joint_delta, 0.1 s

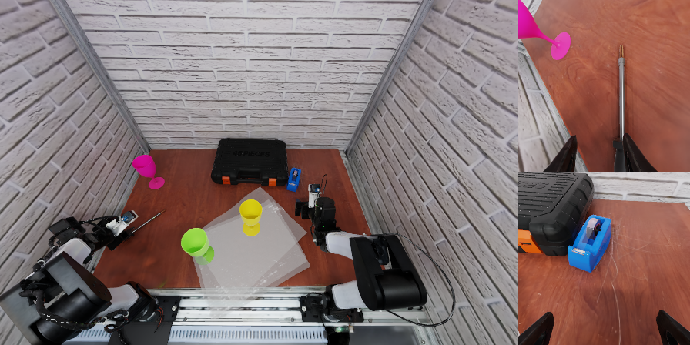R joints 5 86 23 36 1 -2, 381 -279 79, 88 6 -47, 8 -100 4, 94. L joints 51 76 34 -17 38 90, 263 454 80, 73 -9 -68, -56 -65 -51, 43. Camera -52 -54 805, 63 -1 -78, 0 -100 1

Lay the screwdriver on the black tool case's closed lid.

L488556513515495487495
